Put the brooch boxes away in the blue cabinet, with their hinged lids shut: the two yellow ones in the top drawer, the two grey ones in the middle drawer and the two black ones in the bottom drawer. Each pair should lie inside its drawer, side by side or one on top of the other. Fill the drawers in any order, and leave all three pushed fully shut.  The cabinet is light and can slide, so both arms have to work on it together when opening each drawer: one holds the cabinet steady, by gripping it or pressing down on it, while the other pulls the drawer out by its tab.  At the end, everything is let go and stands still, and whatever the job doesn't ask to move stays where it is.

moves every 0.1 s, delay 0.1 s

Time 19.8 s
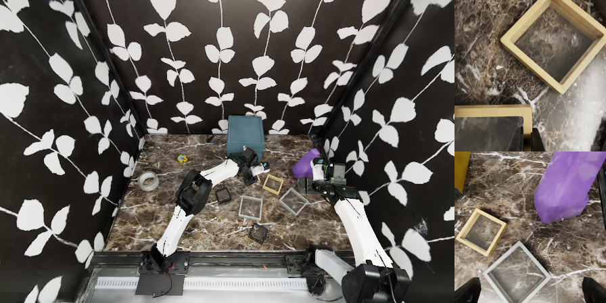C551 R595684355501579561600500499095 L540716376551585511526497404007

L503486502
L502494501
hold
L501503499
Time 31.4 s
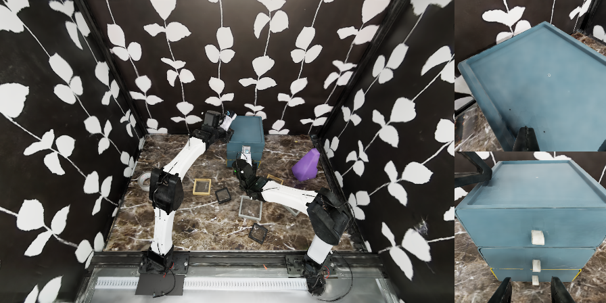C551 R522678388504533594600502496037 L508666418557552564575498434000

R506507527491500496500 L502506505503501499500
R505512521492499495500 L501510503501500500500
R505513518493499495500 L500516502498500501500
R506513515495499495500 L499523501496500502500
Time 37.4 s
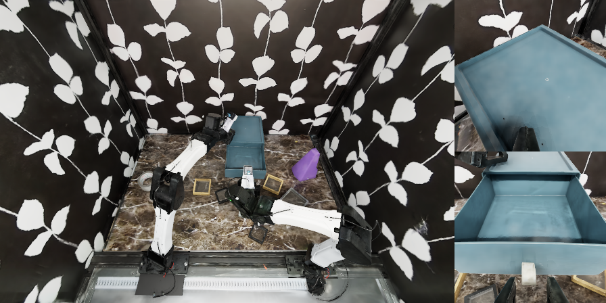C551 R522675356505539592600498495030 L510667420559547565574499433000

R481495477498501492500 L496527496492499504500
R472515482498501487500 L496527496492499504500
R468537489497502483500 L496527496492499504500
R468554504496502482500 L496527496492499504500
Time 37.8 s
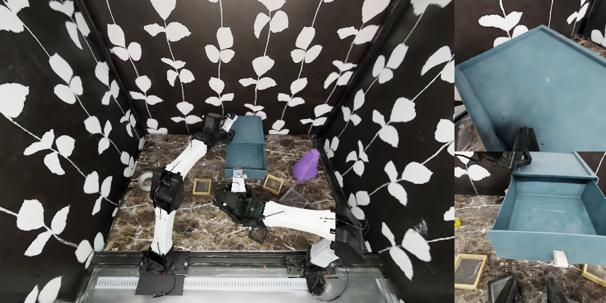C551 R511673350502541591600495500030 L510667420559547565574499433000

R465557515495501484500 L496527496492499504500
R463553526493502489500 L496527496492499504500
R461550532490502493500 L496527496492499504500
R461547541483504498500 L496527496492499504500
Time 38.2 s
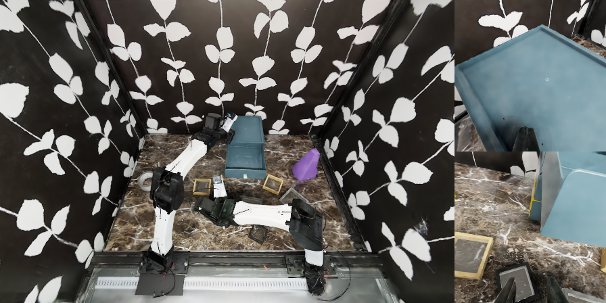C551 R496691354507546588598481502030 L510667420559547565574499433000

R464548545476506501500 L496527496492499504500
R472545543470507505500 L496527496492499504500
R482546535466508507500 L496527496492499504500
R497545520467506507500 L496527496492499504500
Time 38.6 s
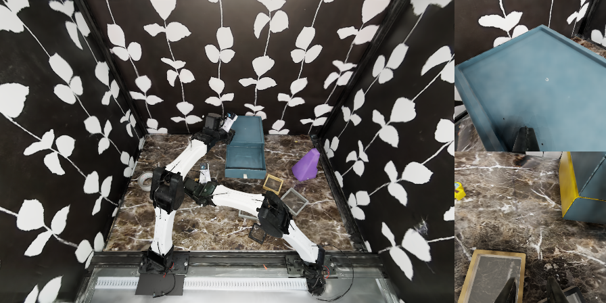C551 R479701371506562578600490500030 L510667420559547565574499433000

R505544508468505507500 L496527496492499504500
R513545494475503501500 L496527496492499504500
R510543491483502499500 L496527496492499504500
R511535489489501496500 L496527496492499504500
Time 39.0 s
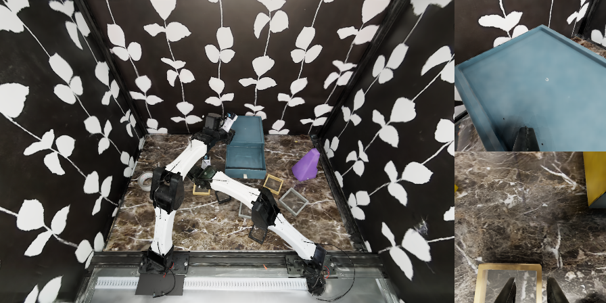C551 R477709378501579561600501497030 L510667420559547565574499433000

R509528491493501496500 L496527496492499504500
R507519495495501497500 L496527496492499504500
R506514497497502498500 L496527496492499504500
R506511498498502498500 L496527496492499504500
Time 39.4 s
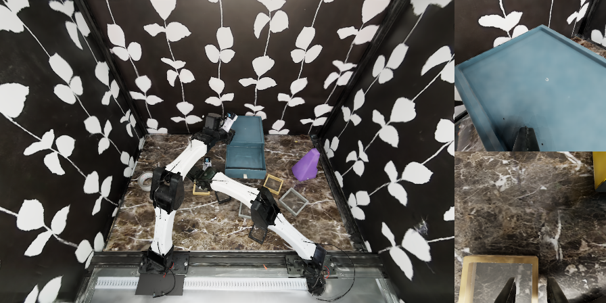C551 R478714376502583556600500497030 L510667420559547565574499433000

R506511498498502497500 L496527496492499504500
R506510499498502497500 L496527496492499504500
R505509499498501497500 L496527496492499504500
R504507500 L496527496492499504500
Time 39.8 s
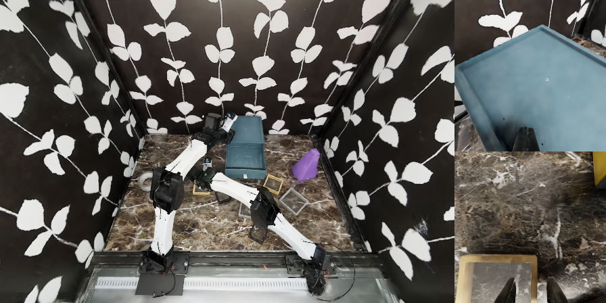C551 R478715375503583555600499496030 L510667420559547565574499433000

R503503500 L496527496492499504500
R501499501 L496527496492499504500
R500497501 L496527496492499504500
R500497501 L496527496492499504500
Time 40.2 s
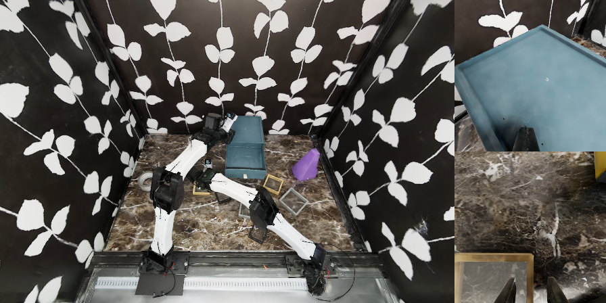C551 R479717375505584554600497496030 L510667420559547565574499433000

R500497501 L496527496492499504500
R500498501 L496527496492499504500
L496527496492499504500
L496527496492499504500
L496527496492499504500
L496527496492499504500
R499504500 L496527496492499504500
R499508500 L496527496492499504500
R499512500 L496527496492499504500
R500517500 L496527496492499504500
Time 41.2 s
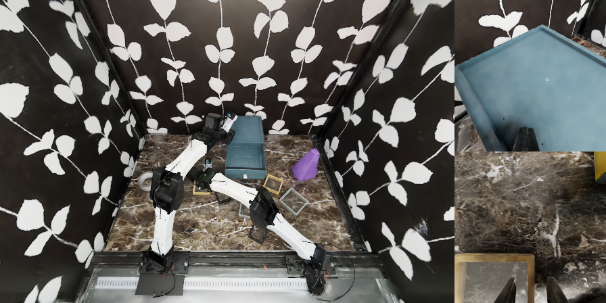C551 R479717375504584554600498496030 L510667420559547565574499433000

R501521500 L496526496492499504500
R500521500 L496527496492499504500
R500523498498499500500 L496527496492499504500
R500525496497499499500 L496527496492499504500
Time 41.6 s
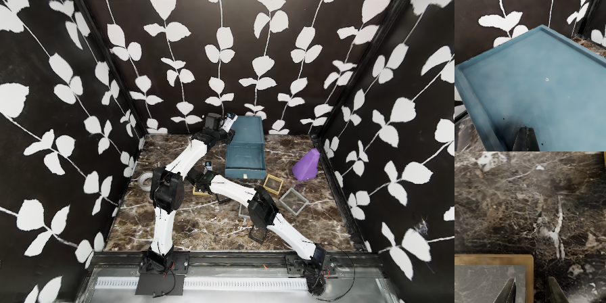C551 R480722375505584554600496496030 L510667420559547565574499433000

R501528494495499498500 L496527496492499504500
R504535490493498496500 L496527496492499504500
R505537490492498496470 L496527496492499504500
R505538489492498496470 L496527496492499504500
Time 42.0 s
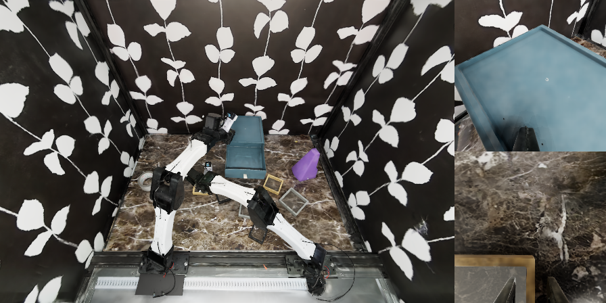C551 R478723375503584554600498496021 L510667420559547565574499433000

R507539488491498494488 L496527496492499504500
R509540487491498493494 L496527496492499504500
R508531489493499494494 L496527496492499504500
R507522492495499495494 L496527496492499504500
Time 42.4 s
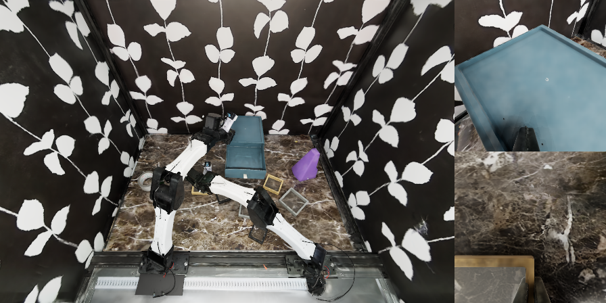C551 R478723375502584554600499496007 L510667420559547565574499433000

R506508495498500497494 L496527496492499504500
R505493499501500498494 L496527496492499504500
R505481498 L496527496492499504500
R506469498 L496527496492499504500
R505464499 L496527496492499504500
R504465501 L496527496492499504500
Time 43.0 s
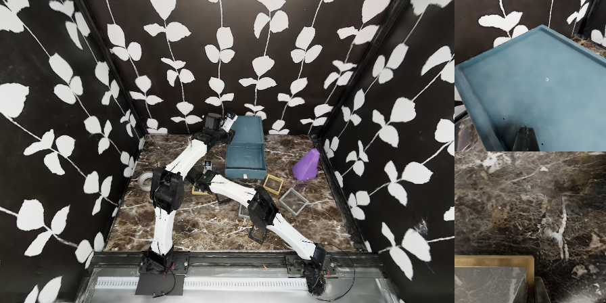C551 R478720375503584554600498496007 L510667420559547565574499433000

R505479500 L496527496492499504500
R507490499 L496527496492499504500
R506497499500500497494 L496527496492499504500
R505499500 L496527496492499504500
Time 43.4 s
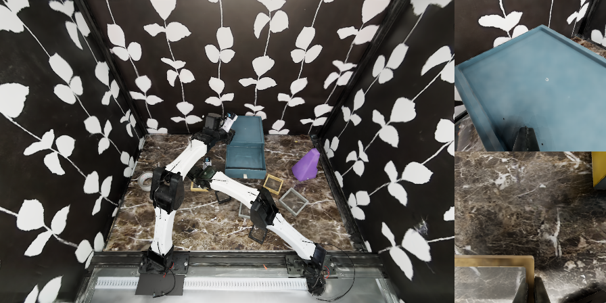C551 R478713375502584554600499496007 L510667420559547565574499433000

R503498501 L496527496492499504500
R502498501 L496527496492499504500
R502498501 L496527496492499504500
R501498501 L496527496492499504500
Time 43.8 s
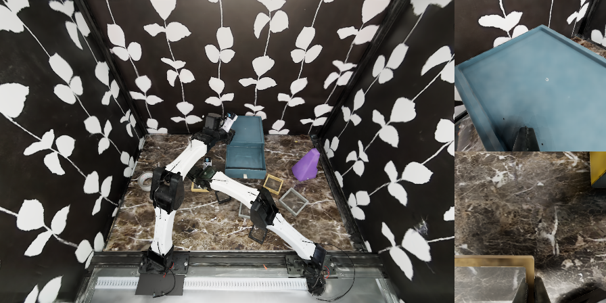C551 R479713375503584554600498496007 L510667420559547565574499433000

R501498501 L496527496492499504500
R501498501 L496527496492499504500
L496527496492499504500
L496527496492499504500
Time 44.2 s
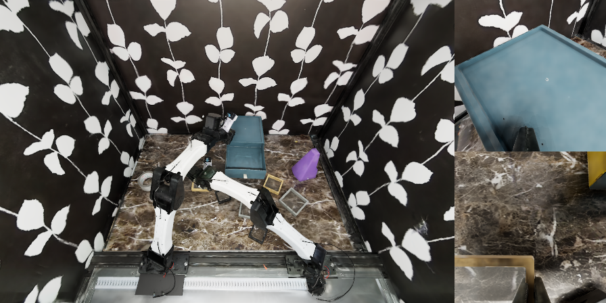C551 R479713375504584555600498496007 L510667420559547565574499433000

L496527496492499504500
R503495490504497500494 L496527496492499504500
R506490481509494499494 L496527496492499504500
R510475470514489501494 L496527496492499504500
R500451468521485507494 L496527496492499504500
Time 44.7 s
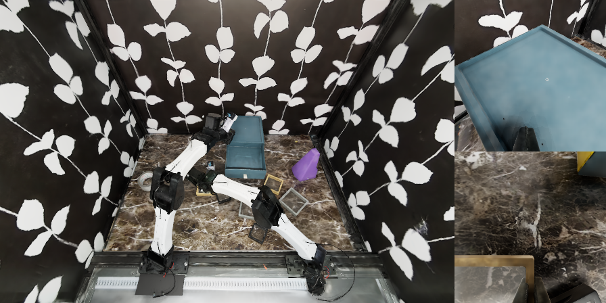C551 R486718370510583554599489499007 L510667420559547565574499433000

R500433467522482511494 L496527496492499504500
R503425469521482511494 L496527496492499504500
R510423475517485510494 L496527496492499504500
R515425477513488508494 L496527496492499504500
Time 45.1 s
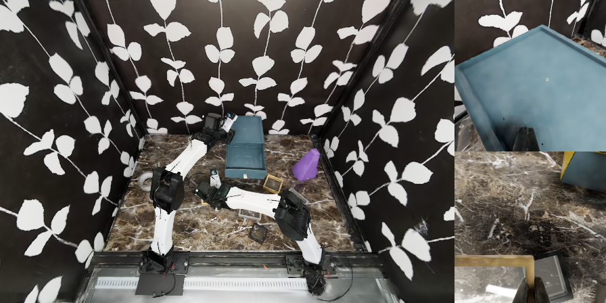C551 R492702356497574567598490516007 L510667420559547565574499433000

R522426481508492507494 L496527496492499504500
R530429482504495505494 L496527496492499504500
R540432489499499503494 L496527496492499504500
R547438495496501500494 L496527496492499504500
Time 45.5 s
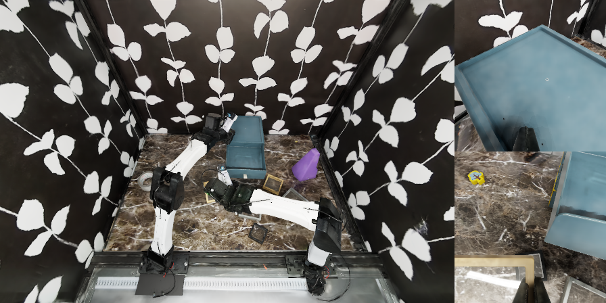C551 R499678351485567573597497522007 L510667420559547565574499433000

R550448512492505500494 L496527496492499504500
R553457526489507500494 L496527496492499504500
R553474540486509500494 L496527496492499504500
R551488545484508500494 L496527496492499504500
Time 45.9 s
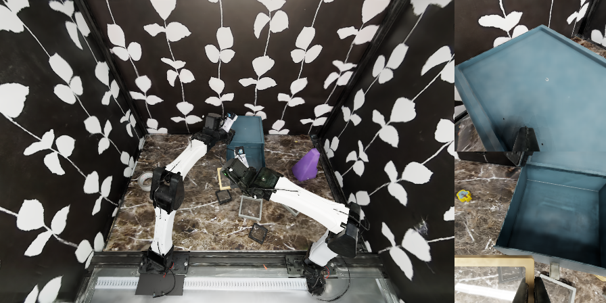C551 R516660357491569572599499513007 L510667420559547565574499433000

R540505545483507499494 L496527496492499504500
R529519544483506498494 L496527496492499504500
R515527533484504499494 L496527496492499504500
R507525526486503500494 L496527496492499504500
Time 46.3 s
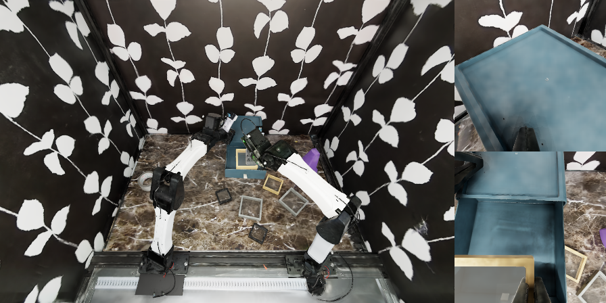C551 R534658375503577564600498497007 L510667420559547565574499433000

R498525516490501502494 L496527496492499504500
R492525513493501503494 L496527496492499504500
R488531510495499503494 L496527496492499504500
R485537511497499503494 L496527496492499504500
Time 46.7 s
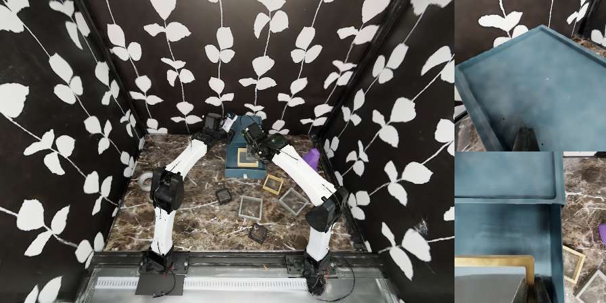C551 R535665381507582556600495494007 L510667420559547565574499433000

R483542513498499504494 L496527496492499504500
R481541516499499505494 L496527496492499504500
R480534517500499505494 L496527496492499504500
R481528516501499506494 L496527496492499504500
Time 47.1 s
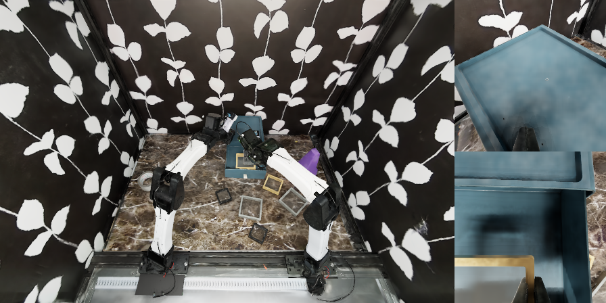C551 R534676383509584553600493494007 L510667420559547565574499433000

R485518512501499506494 L496527496492499504500
R488511508501499505494 L496527496492499504500
R490507506500499505494 L496527496492499504500
R491507504500500504494 L496527496492499504500
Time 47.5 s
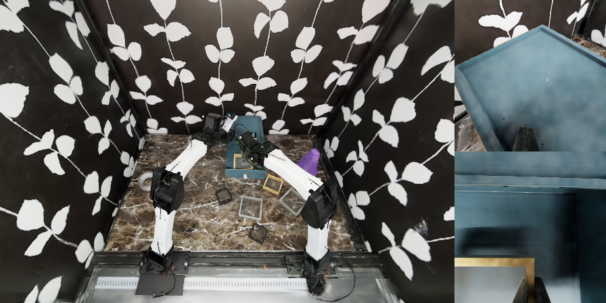C551 R532680385507583555600495494007 L510667420559547565574499433000

R492507503499500504494 L496527496492499504500
R492508503499499503494 L496527496492499504500
R493508502498500503494 L496527496492499504500
R495506501 L496527496492499504500
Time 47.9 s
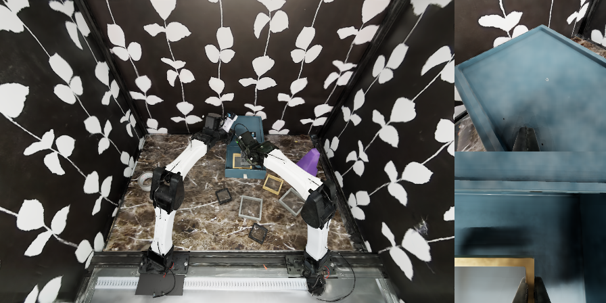C551 R530681386506583555600497495007 L510667420559547565574499433000

R497503500 L496527496492499504500
L496526496492499504500
R500497500 L496527496492499504500
R500497501 L496527496492499504500
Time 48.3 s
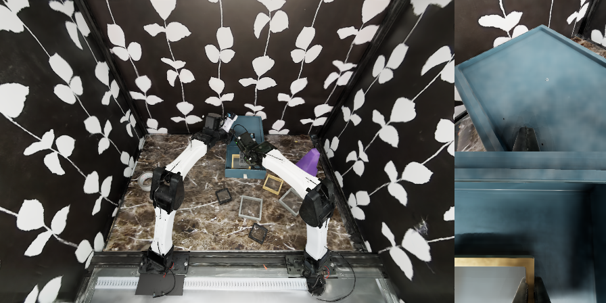C551 R529683386505584553600498495007 L510667420559547565574499433000

R501497501 L496527496492499504500
R500497501 L496527496492499504500
R501497501 L496527496492499504500
R500497501 L496527496492499504500
R501497501 L496527496492499504500
R500497501 L496527496492499504500
R500498500 L496527496492499504500
L496527496492499504500
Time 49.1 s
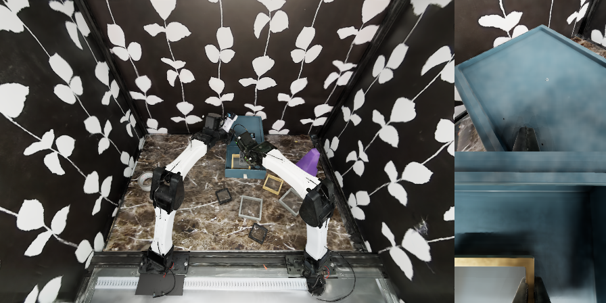C551 R529683386504584554600498495007 L510667420559547565574499433000

L496527496492499504500
L496527496492499504500
R501499500500500500514 L496527496492499504500
R501499499500500500511 L496527496492499504500
R501499499500500500509 L496527496492499504500
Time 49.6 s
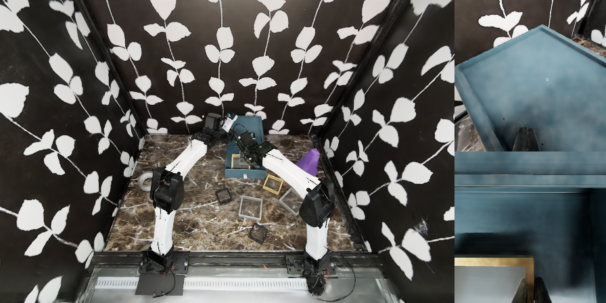C551 R529682386504584554600499495013 L510667420559547565574499433000

L496527496492499504500
L496527496492499504500
L496527496492499504500
R501492499 L496527496492499504500
R501484499 L496527496492499504500
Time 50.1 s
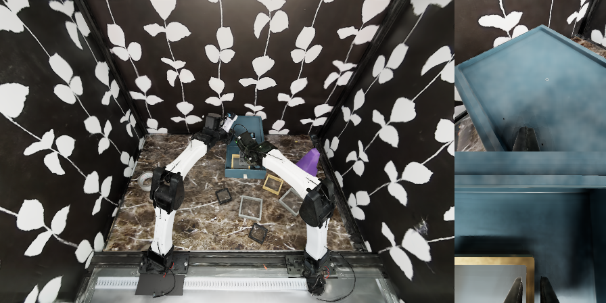C551 R529682386504584554600498495018 L510667420559547565574499433000

R505473495 L496526496492499504500
R509469491 L496527496492499504500
R515467483 L496527496492499504500
R519460478 L496527496492499504500
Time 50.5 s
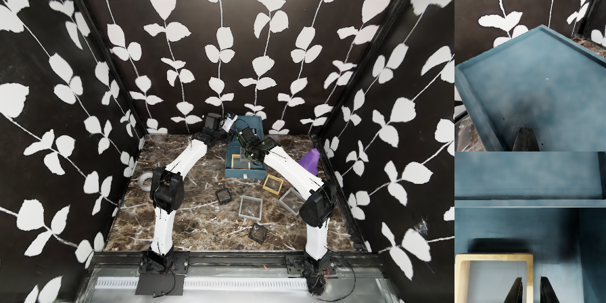C551 R530675386504584555600499494018 L510667420559547565574499433000

R528457477499502501500 L496527496492499504500
R536458478499504503500 L496527496492499504500
R551474479497507505513 L496527496492499504500
R559488482495509506513 L496527496492499504500
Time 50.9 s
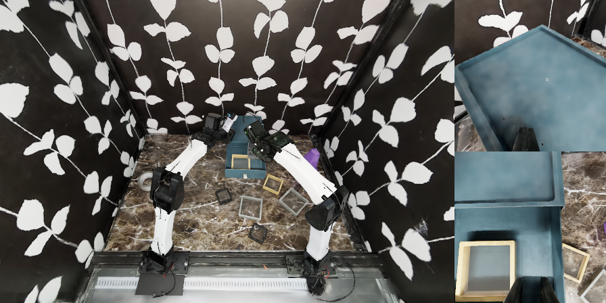C551 R538663381504583555600501491020 L510667420559547565574499433000

R560515483493509506507 L496527496492499504500
R555536485493509505500 L496527496492499504500
R543557489494507504500 L496527496492499504500
R534565496496506504500 L496527496492499504500
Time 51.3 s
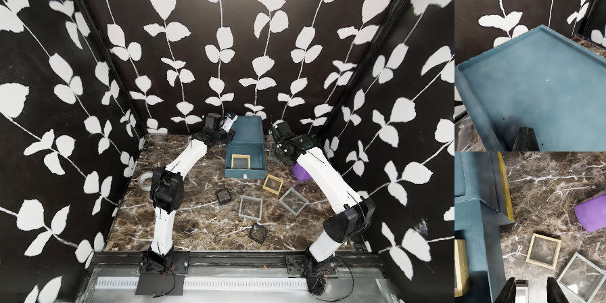C551 R561667375509587548597504475030 L510667420559547565574499433000

R525568502499506503500 L496527496492499504500
R521568506502507501500 L496527496492499504500
R516567508503507500500 L496527496492499504500
R515566510504508498500 L496527496492499504500
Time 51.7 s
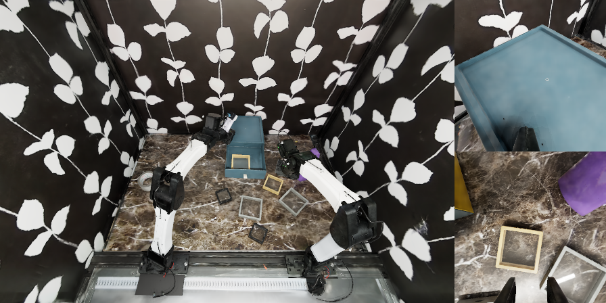C551 R572692371513591538594501466030 L510667420559547565574499433000

R513559512505510497500 L496527496492499504500
R512558511503510496500 L496527496492499504500
R507545509503507497500 L496527496492499504500
R505533509504505498500 L496527496492499504500
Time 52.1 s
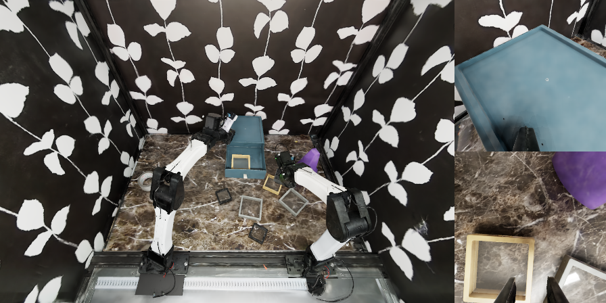C551 R576711372518591536591498459030 L510667420559547565574499433000

R503518507504503499500 L496527496492499504500
R503511504503502499500 L496527496492499504500
R504508501 L496527496492499504500
R504509498 L496527496492499504500
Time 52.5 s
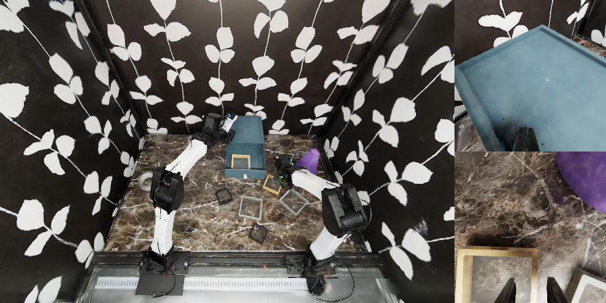C551 R576716374519590540590500456030 L510667420559547565574499433000

R504509496 L496527496492499504500
R504509495498501498500 L496527496492499504500
R504508495 L496527496492499504500
R502506497 L496527496492499504500
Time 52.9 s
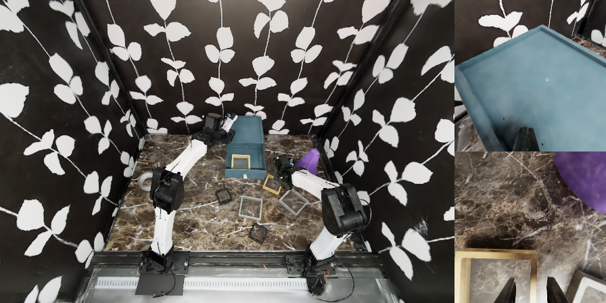C551 R576717374520590540590500456030 L510667420559547565574499433000

R501503499 L496527496492499504500
L496527496492499504500
L496527496492499504500
L496527496492499504500
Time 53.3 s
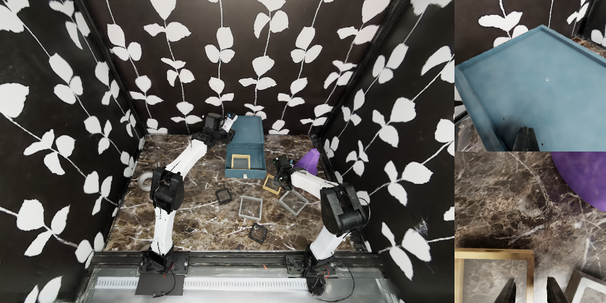C551 R577718374521590539590498455030 L510667420559547565574499433000

R500506501 L496527496492499504500
R500513503500501500500 L496527496492499504500
R500518502 L496527496492499504500
R500519501 L496527496492499504500
R499517500499501500500 L496527496492499504500
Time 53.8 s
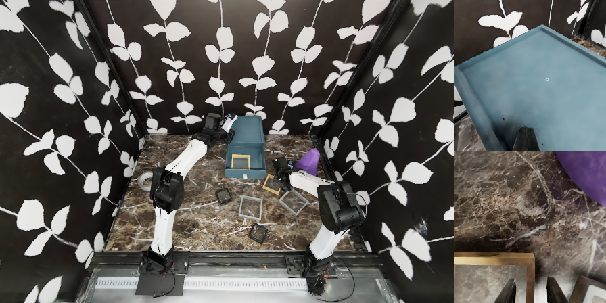C551 R577722373521590537589498455030 L510667420559547565574499433000

R499515499497500501500 L496527496492499504500
R499519495494499501500 L496527496492499504500
R498524491491498502500 L496527496492499504500
R498525489490498502470 L496527496492499504500
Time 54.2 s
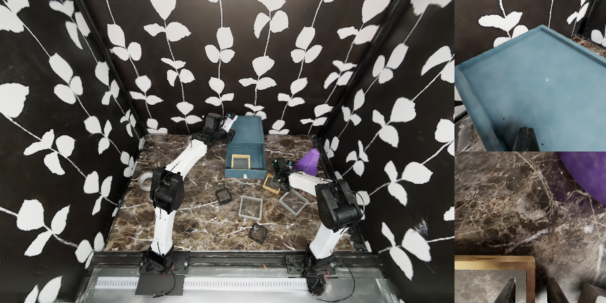C551 R577723375522589539589499454030 L510667420559547565574499433000

R498526487489498502470 L496527496492499504500
R500526482488498501488 L496527496492499504500
R500527479487498501494 L496527496492499504500
R500515483491499500494 L496527496492499504500
